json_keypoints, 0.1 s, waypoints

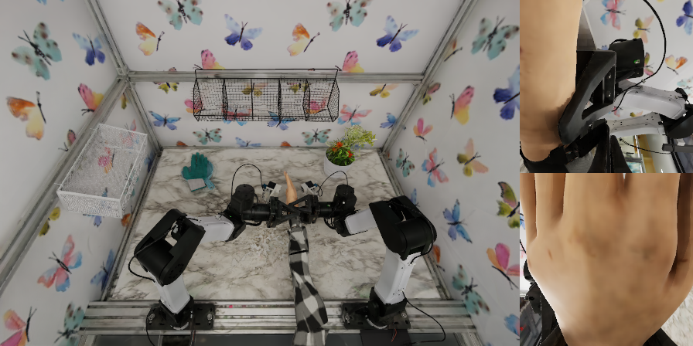R 308 -53 141, 2 100 -3, 5 -3 -100, 60. L 265 -51 192, 2 -99 -10, -4 -10 99, 2. Camera -122 70 881, 63 -1 -78, -1 -100 1
{"right": {"points": [305.8, -173.2, 144.8, 305.8, -52.1, 181.3, 309.7, -54.4, 101.5]}, "left": {"points": [262.7, 67.9, 204.2, 264.4, -52.5, 203.0, 265.3, -50.3, 181.5]}}

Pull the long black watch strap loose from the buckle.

{"right": {"points": [305.7, -173.3, 144.9, 306.5, -52.7, 162.0, 308.5, -53.9, 121.2]}, "left": {"points": [262.5, 67.8, 203.1, 264.1, -52.5, 200.9, 264.8, -50.5, 181.0]}}
